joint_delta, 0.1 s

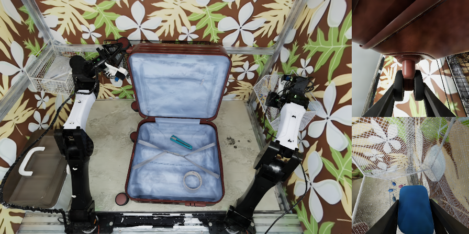R joints -30 115 121 -48 -11 -10, 496 -539 272, 71 -17 -68, -24 -97 -1, 52. L joints 1 134 139 31 52 86, 592 177 482, 52 -79 32, 52 0 -85, 46. Camera -110 -55 899, 62 0 -79, 0 -100 1

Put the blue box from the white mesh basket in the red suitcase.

R500495494509499501493 L500500500500500500492
